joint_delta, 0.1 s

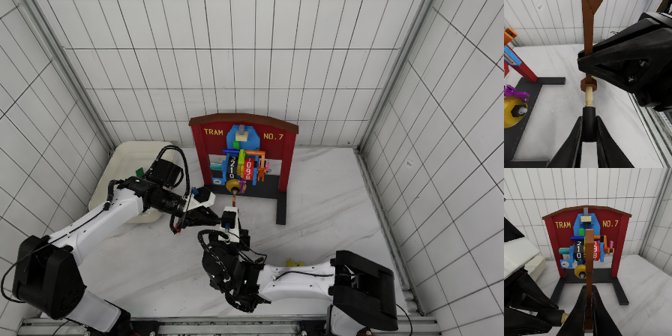R joints 75 90 48 37 82 7, 250 -17 248, 99 -11 -1, -11 -99 -3, 6. L joints -23 90 71 -48 56 61, 257 48 201, -12 -85 -51, -99 12 3, 17. Camera -120 -62 880, 64 0 -76, 0 -100 0

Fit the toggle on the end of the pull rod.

R500497502483506507494 L501497494511504495483
